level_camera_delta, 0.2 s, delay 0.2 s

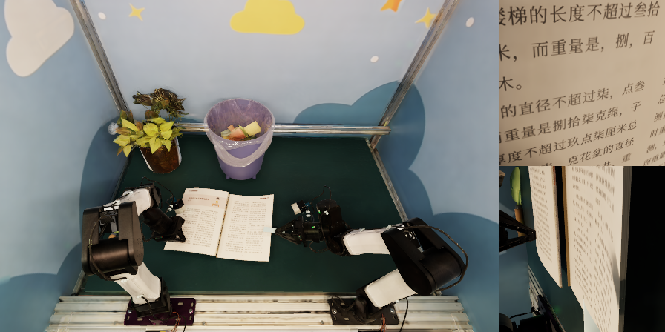R 131 803 377, -91 38 15, 38 92 -5, 0. L -205 841 362, 49 87 -10, 87 -49 -8, 0. Camera 872, 3 77 64, 100 -4 0

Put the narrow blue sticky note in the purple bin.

R517448502502502499499 L506509506504500499500
